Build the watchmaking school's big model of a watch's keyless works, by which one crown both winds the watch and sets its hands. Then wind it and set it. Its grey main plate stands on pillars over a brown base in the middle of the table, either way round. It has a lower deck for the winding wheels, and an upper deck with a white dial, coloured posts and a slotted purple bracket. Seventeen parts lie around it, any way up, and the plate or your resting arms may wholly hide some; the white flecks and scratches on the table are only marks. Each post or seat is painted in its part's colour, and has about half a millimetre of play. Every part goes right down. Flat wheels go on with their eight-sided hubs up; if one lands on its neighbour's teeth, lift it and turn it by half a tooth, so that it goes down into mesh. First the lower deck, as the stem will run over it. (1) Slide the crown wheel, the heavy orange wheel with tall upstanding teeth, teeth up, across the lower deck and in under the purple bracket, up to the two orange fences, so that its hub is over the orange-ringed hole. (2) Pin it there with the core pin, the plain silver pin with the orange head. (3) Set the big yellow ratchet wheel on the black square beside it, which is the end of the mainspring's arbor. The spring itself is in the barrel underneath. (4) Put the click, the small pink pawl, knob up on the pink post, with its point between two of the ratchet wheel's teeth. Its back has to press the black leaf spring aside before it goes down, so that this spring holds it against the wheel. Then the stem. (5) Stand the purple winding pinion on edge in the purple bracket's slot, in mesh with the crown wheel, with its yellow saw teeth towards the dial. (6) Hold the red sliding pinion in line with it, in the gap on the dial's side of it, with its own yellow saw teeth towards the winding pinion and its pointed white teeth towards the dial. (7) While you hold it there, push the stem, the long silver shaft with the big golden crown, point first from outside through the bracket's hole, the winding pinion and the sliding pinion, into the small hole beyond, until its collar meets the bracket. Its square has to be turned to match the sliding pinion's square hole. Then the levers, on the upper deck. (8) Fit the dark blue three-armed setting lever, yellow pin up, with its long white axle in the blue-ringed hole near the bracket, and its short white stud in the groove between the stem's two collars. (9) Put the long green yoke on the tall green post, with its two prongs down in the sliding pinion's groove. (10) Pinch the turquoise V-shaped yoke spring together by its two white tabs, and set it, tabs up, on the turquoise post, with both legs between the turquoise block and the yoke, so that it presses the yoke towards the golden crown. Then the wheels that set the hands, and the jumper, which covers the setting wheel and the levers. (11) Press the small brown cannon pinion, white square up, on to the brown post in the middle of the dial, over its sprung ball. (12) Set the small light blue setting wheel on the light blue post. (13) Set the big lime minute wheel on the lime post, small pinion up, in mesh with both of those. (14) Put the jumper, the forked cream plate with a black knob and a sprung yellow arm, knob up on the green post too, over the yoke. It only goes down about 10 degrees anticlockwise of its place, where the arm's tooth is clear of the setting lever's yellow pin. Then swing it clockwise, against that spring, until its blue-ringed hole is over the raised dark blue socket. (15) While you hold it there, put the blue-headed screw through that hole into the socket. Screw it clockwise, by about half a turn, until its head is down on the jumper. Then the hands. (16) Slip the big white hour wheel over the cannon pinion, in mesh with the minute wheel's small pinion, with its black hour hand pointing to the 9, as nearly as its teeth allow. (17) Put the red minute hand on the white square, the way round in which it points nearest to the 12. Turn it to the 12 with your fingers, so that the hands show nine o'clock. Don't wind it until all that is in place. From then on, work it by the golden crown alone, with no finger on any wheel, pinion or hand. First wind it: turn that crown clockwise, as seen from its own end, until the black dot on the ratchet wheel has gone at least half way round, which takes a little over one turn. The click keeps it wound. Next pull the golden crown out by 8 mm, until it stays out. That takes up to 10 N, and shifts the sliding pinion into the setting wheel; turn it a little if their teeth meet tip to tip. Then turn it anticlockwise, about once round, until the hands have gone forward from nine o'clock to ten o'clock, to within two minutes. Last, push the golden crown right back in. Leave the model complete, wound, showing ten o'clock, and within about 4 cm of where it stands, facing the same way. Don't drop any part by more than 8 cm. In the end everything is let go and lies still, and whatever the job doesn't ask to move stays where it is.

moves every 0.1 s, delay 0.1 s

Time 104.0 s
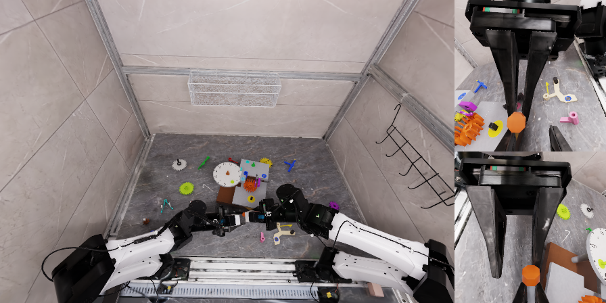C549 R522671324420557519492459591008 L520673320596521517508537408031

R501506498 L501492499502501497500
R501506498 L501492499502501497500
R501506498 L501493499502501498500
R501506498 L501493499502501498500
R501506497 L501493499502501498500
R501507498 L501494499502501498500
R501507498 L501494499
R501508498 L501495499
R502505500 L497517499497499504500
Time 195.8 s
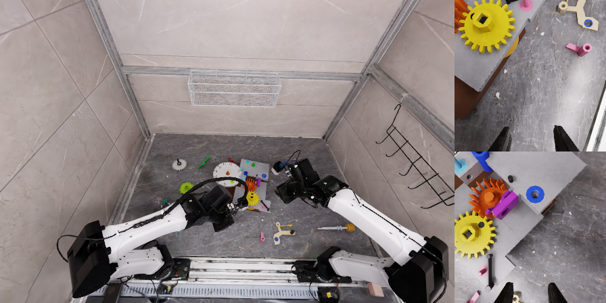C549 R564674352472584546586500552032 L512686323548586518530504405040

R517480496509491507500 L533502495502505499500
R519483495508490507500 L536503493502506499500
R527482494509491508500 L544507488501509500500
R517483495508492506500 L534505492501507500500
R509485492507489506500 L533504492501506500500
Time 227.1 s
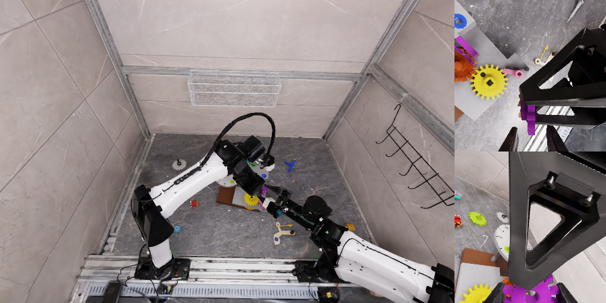C549 R536656342424510564540430559046 L533653337549587497553468422026

L501498501
hold
hold
hold
L500500500500500500474
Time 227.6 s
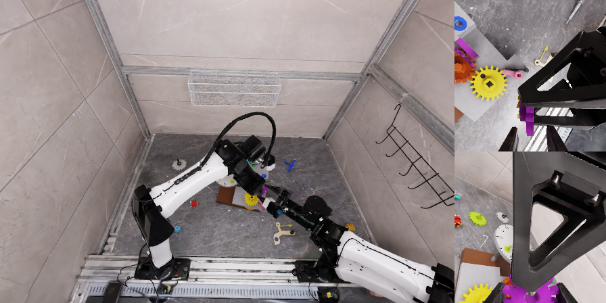C549 R536656342424510564540430559046 L533653337549587497553468421018

L500500500500500500474
L500500500500500500491
L501500498
hold
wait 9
R501500500500501500515
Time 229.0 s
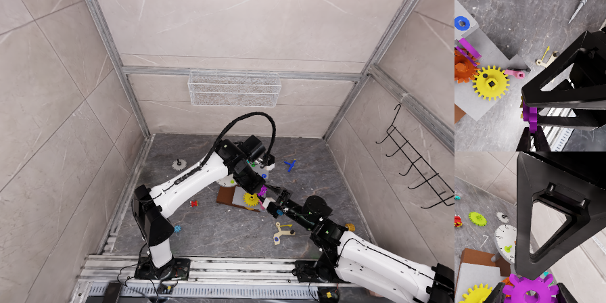C549 R535656342424510564540430559046 L533653337548587498553469421005

R501500500500501500515
R505500499500501500512
R508499497 L498502501
R519499487 L496502502
R528502478 L496502502
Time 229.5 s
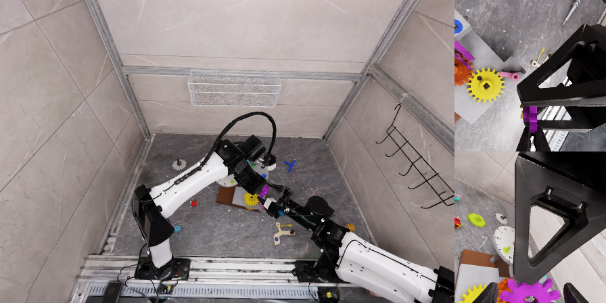C549 R539651339424506564542429557061 L535652336551586496551466421005

R526508479498500498500 L496502502
R526520492489504496500 L495503502501499503496
R523535505479506494500 L495503502501499503496
R527540512472508494500 L496503501
R530525510472509498500 L497502500
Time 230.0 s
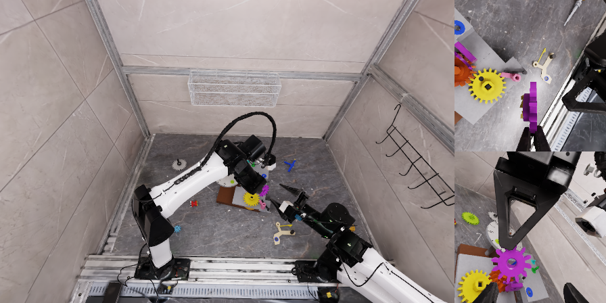C549 R551652339431513571549436559061 L534652337550587497552468421005

R529516507473508501500 L499505508502493503496
R527517504473507502500 L500509516505486504496
R526522504471506502500 L502512521506480505496
R525525503470506502500 L506511525508476505496
R524524503470506503500 L509508529510474504496
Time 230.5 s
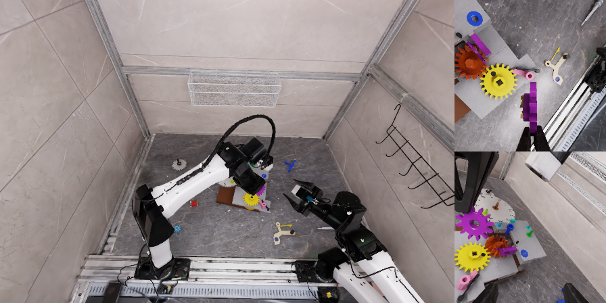C549 R565653345442529576561453564061 L533656340543590507564476427005

R523521501471506504500 L509509532510473504496
R522520501472505504500 L509511533510473504496
R522519500472505504500 L508509533511472503496
R520519499474505504500 L508506533512472502496
R518518497476504504500 L509503533513472502496
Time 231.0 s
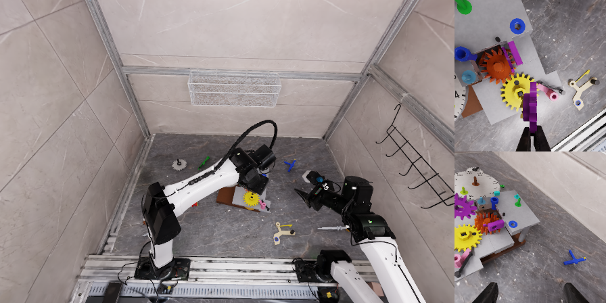C549 R577656350452549573573476564061 L534664348528592526584490446005

R514516495479503504500 L509502533513473501496
R511514495481502504500 L508501530513475500496
R507512494484500503500 L506501526511478500496
R504511493487499503500 L505499520509483499496
R502511492489499503500 L506499516508488497496
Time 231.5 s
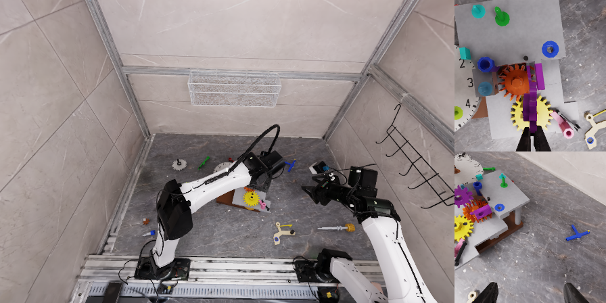C549 R585660352456562565579492561061 L536669356513590541595500468005

R501510491491499503500 L504500512506491497496
R500507492492498503500 L505501510506493497496
R500506494492498503500 L504506508504494498496
R500507494492498503500 L504509507504494499496
R498507493493498503500 L504507506503495499496
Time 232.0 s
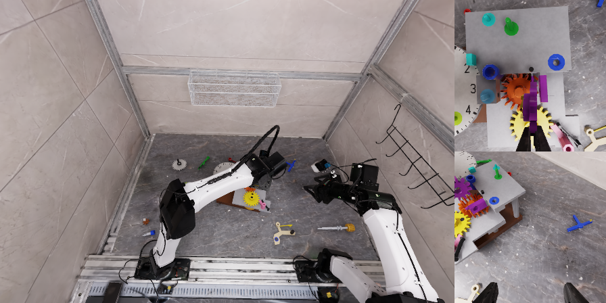C549 R587660353458566562580496559061 L537670358512589545596500473005

R496507492494498503500 L504505506503496499496
R495506492495497503500 L504503506503497499496
R495506493496497503500 L503502505503497499496
R495506493496497502500 L503502505502497499496
R495506493496497502500 L503503504502497499496
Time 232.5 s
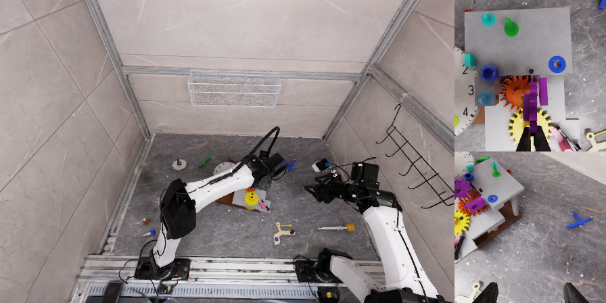C549 R587661352457567561580497560061 L537670359512588546597500474005

R495505494496497502500 L503502504502497500496
R496504495498498502500 L502501503
R498502497
L501497501
L501496501
